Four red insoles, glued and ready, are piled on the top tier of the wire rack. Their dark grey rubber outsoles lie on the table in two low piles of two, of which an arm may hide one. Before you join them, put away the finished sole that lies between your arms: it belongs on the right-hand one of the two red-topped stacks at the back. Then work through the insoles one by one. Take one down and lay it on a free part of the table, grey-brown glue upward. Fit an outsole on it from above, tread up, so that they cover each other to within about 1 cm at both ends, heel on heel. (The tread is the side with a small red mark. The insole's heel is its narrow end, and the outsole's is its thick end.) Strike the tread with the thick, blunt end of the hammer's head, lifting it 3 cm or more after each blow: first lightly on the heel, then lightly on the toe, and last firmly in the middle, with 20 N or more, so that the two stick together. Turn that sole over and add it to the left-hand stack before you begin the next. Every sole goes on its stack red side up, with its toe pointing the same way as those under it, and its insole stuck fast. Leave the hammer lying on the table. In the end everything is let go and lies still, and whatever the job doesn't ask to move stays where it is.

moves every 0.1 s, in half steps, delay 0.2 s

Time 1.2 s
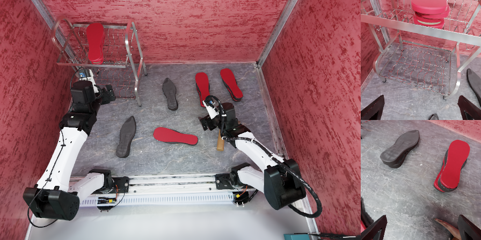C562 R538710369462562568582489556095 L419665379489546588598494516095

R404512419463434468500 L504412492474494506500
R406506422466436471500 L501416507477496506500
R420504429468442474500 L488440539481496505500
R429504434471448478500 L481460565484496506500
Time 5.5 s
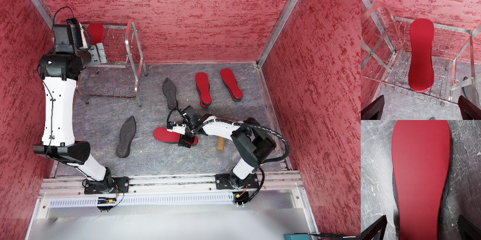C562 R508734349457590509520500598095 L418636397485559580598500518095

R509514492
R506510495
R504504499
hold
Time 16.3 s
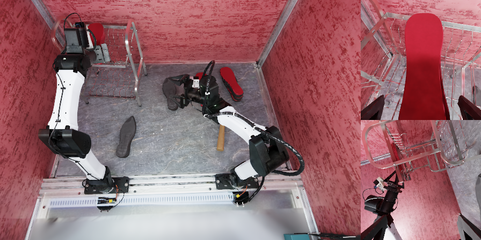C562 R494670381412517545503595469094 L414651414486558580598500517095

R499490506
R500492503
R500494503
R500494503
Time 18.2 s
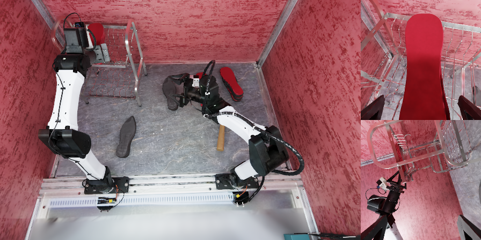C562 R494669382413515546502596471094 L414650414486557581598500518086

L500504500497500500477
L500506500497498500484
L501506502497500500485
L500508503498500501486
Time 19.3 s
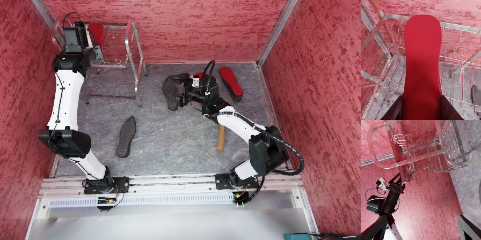C562 R494669382413515546502596471094 L414650414486558581599500517048

L500504500
L500504500
L502504499
hold
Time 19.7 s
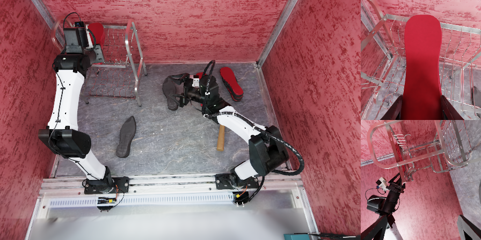C562 R494669382413515546502596471095 L414650414486557581599500517048

L500504497
hold
L500504497
L500504497
L500504497
L500504497
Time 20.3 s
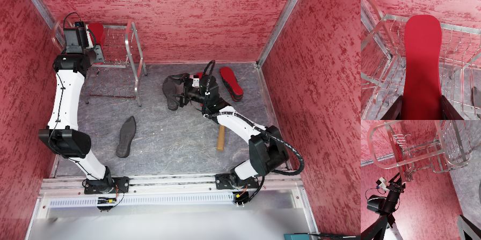C562 R494669382413515546502596471095 L414650415486557581599500517048

L500502497
L500504497
L500504497
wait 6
L500496497
L500490497
L501474489
L503460482
L510450455500502500490
L519446435506506501490
L523452390510510499490
L532450348513516500490
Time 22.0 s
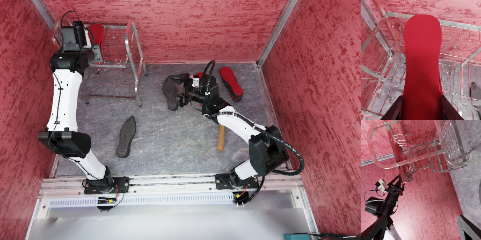C562 R494669382413515546502596471095 L414648410486560579599500517048

L541448330515514496490
L547446338518512493490
L565454362519506482490
L576470376515498472490
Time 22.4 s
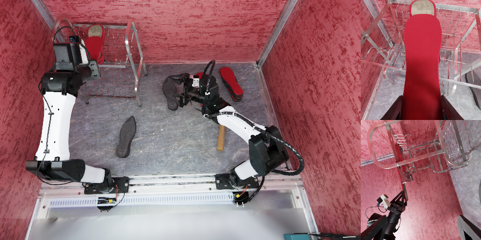C562 R494669382413515546502596471095 L418646386490560579599500512048

L582480408513488463490
L578486432511478457490
L565488450510468453490
L558486457510464450490
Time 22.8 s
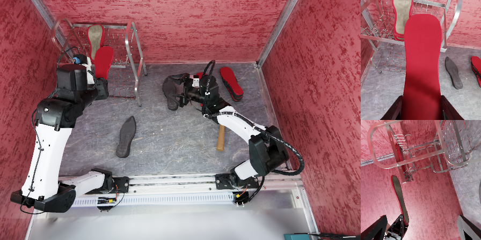C562 R494669382413515546502596471095 L433644366503557582599488505048

L544478453513462447490
L536468446513464444490
L525460440514466442490
L518456438513468437490
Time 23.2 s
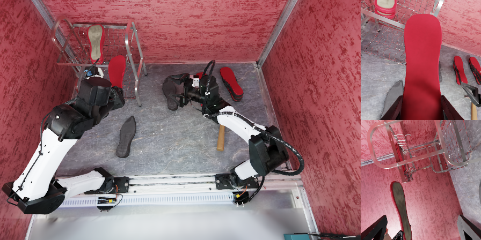C562 R494669382413515546502596471095 L447646357508557582594469513048

L520450434510472431490
L525444430507476424490
L533454443495480413490
L538466461484482403490
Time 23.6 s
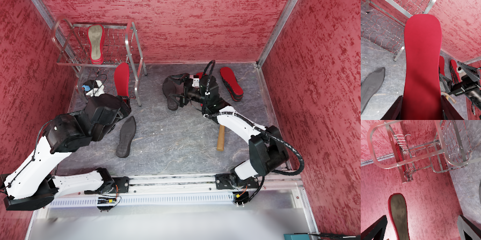C562 R494669382413515546502596471095 L456644345518553583582445518048

L532494507476480403490
L539518540472484404490
L543528573478490411490
L556520586490502417490
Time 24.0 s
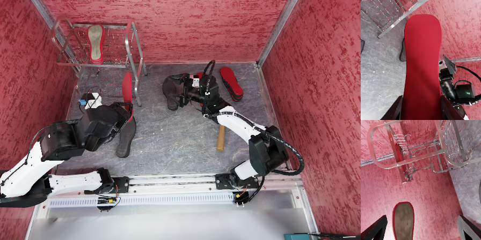C562 R494669382413515546502596471095 L460646340530552580554421531048

L563506588508512423490
L562490589522516427490
L558478585534518435490
L549468584542518444490
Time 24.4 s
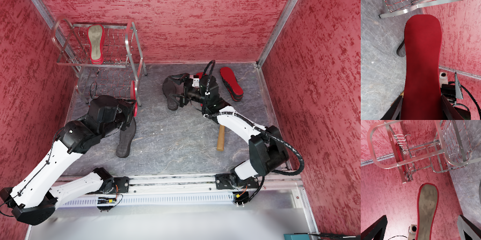C562 R494669382413515546502596471095 L462663353538554575525416548048

L543456573544516453490
L538450567545514460490
L532444551540510469490
L525444539536508475490
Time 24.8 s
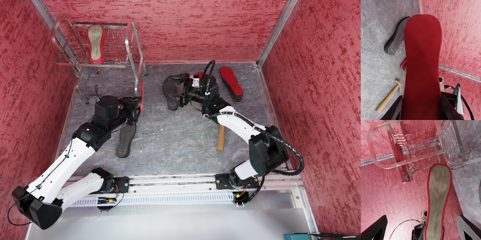C562 R494669382413515546502596471095 L466673364549542576510410543048

L519434526531506482490
L512434521527504483490
L510436515523502486490
L507442512519500489490
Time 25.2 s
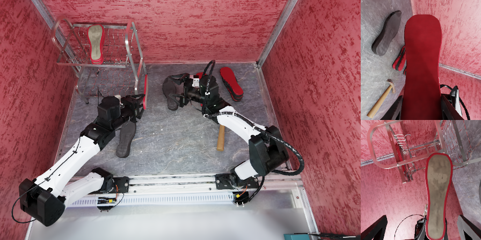C562 R494669382413515546502596471095 L468674368554532577504407536048

L506450510518500490490
L506452510516500492490
L506454510514500491490
L504462507512500493490
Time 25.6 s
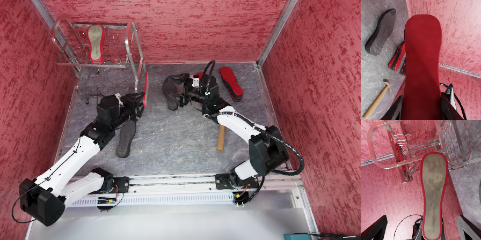C562 R494669382413515546502596471095 L469672369555528578503405532048

L502468506509500495490
L503474503507500496490
L501482502
L500492500
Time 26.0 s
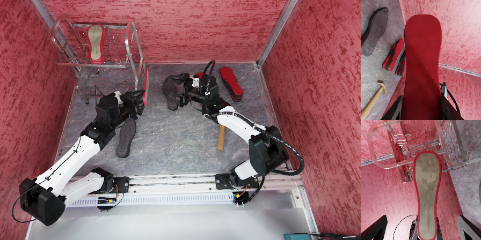C562 R494669382413515546502596471095 L470669370556524579500404528048

hold
hold
hold
R481498495
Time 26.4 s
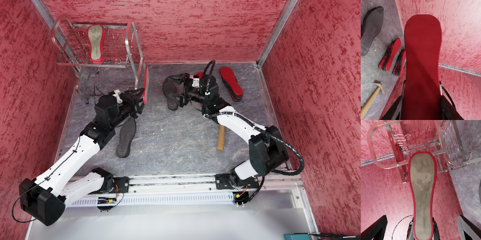C562 R494669382413515546502596471095 L470667371556521580499404526048

R461498488
R431494480
R411500478496502498500
R415510492493504498500
R425524508490506498500
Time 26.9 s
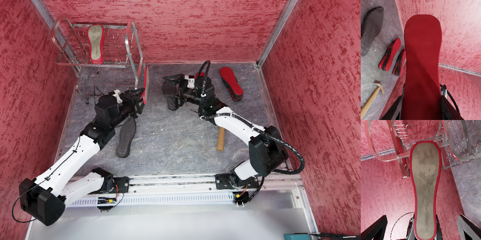C562 R487666378411513544502597474095 L470667371556521580499404526048

R441536520489508496500
R447536526491510495500
R455532524492508496500
R460528518493506498500
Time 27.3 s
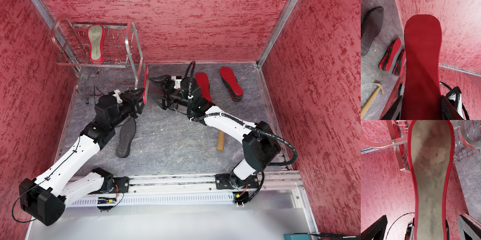C562 R474665376411513543502597474095 L470667371556521580499404526048

R477528516493504498500
R486526514493504498500
R492524512493504498500
R493524511495504497500
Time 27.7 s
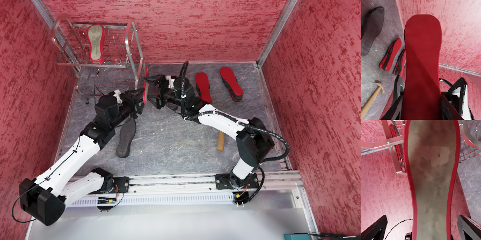C562 R469666377411514544502596473095 L470667370556522580500404527048

R492526509495502497500
R494528508495502497500
R494524505495502497500
R495516504
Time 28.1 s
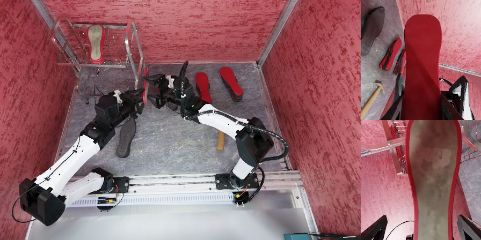C562 R469666378412514545502596473095 L470667370556522580500404527048

R498508501
hold
hold
hold
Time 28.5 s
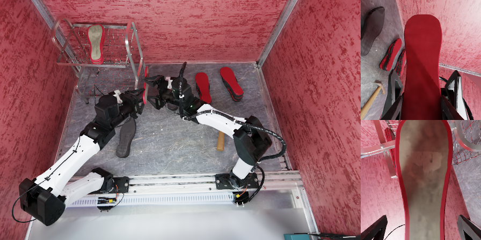C562 R468668379412516545503596471095 L470667370556522580500404527048

R500502500500500500460
R500502500500500500460
R500500500500500500460
R500500500500500500473
R500498500500500500478
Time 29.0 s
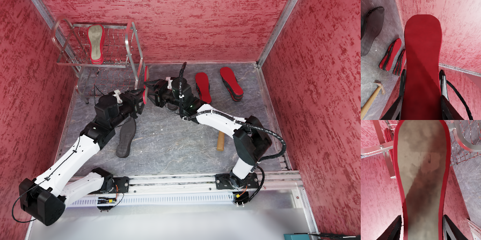C562 R468669379412516545503596471054 L470667370556522580500404527048

R500498500500500500479
R500498500500500500479
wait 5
L500500500500500500540
L500500500500500500540
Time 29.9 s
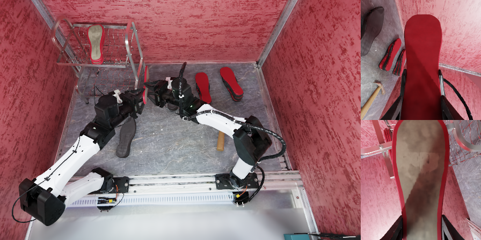C562 R468669379412517545503596471050 L470667370556522580500404527048

L500502500500500500534
R500496500 L500502500500500500510
R500494500 L500502500500500500505
R500494500
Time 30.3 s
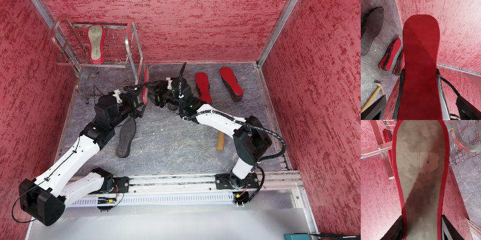C562 R468669379413517545503595470050 L470667370556522580499404527092

R500494500
R500494500
R500496500 L486504499
R500496500 L473504496498502501500
R520504499500500497490 L444508487497502505500
R540514495499502493490 L429520474493504511500
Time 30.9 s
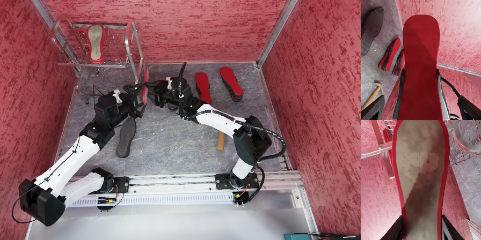C562 R468669379413517545503595470050 L469666371556521580499403526094

R552558469493504464490 L426556458491506539500
R563600445490508435490 L432592447487510566500
R556626424492504413490 L452624446479518588500
R549646412495500397490 L459640451474522600500
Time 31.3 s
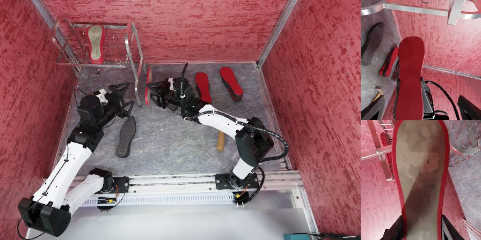C562 R472672378415524547509594468050 L455663368551521583504403522094

R549658412497496388490 L462638454474528606500
R554650421505492384490 L457624458476532606500
R557638434512486386490 L454614458476540606500
R561644439513482382490 L454610458474544603500
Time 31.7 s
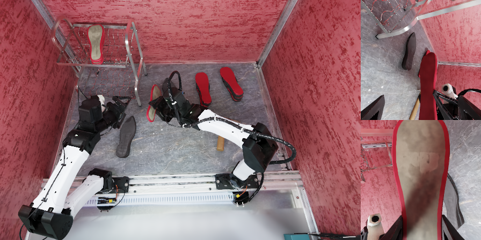C562 R475688364431558544548582468050 L449680361544549575546416528094

R565640440515478383490 L456606456473552598500
R563628442519474385490 L457602455470556595500
R559612448521472397490 L458592457469556588500
R555600457522472408490 L461582460470556580500
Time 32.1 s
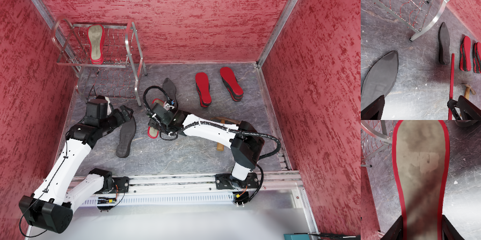C562 R477707353462582543585550481050 L443694357529573562583449521094

R552592472519476426490 L465568464473550567500
R550586482515482440490 L466556469474544556500
R546578496511490457490 L474544472478534542500
R545578501507496468490 L479532475480528532500
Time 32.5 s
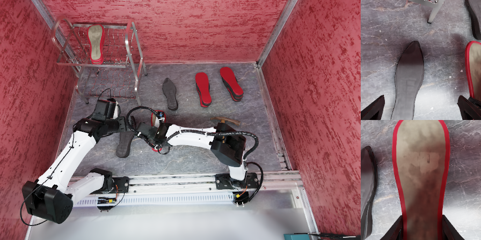C562 R479722345487588546599516498050 L438705353514588546598482503095

R544566502506498476490 L486520480487518522500
R540558501505500481490 L489514483490512516500
R537546500503500482490 L493512485491508511500
R538540499503500482490 L493512485491504511500
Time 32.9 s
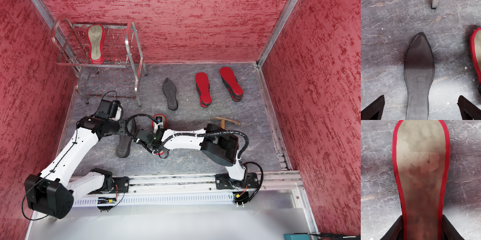C562 R480731344493587548600507502050 L436709351508591540599495492095

R541534499503500482490 L494510487489504509500
R543530498502500480490 L496510485491502508500
R541526499502500480490 L495508488492502506500
R540524498502500480490 L496506493495502504500
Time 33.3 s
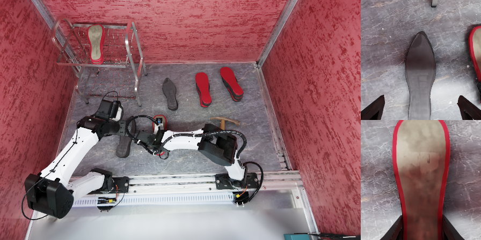C562 R480734344493587549600507502050 L436710351507592539599497490095

R541524497502502480490 L496504495
R541524497502502480490
R539522496500502482490
R530516498500500487490
